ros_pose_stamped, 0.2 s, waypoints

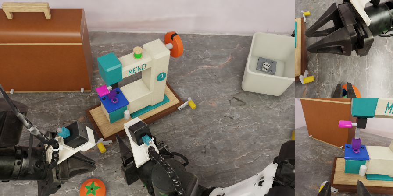R 272 19 127, 84 52 -14, 53 -85 4, 33. L 195 92 149, 21 -79 -57, -97 -26 1, 5. Camera -29 0 681, 59 -4 -81, -2 -100 4
right_pose: {position: {x: 0.2723, y: 0.0187, z: 0.1273}, orientation: {x: -0.721, y: -0.219, z: -0.636, w: 0.166}}
right_gripper: {position: 0.0334}
left_pose: {position: {x: 0.1947, y: 0.0917, z: 0.1494}, orientation: {x: 0.705, y: -0.537, z: 0.365, w: 0.285}}
left_gripper: {position: 0.0045}

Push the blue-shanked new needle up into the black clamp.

right_pose: {position: {x: 0.2571, y: 0.0177, z: 0.1432}, orientation: {x: -0.721, y: -0.195, z: -0.642, w: 0.172}}
right_gripper: {position: 0.0344}
left_pose: {position: {x: 0.2363, y: 0.0734, z: 0.1617}, orientation: {x: 0.733, y: -0.493, z: 0.388, w: 0.263}}
left_gripper: {position: 0.0000}
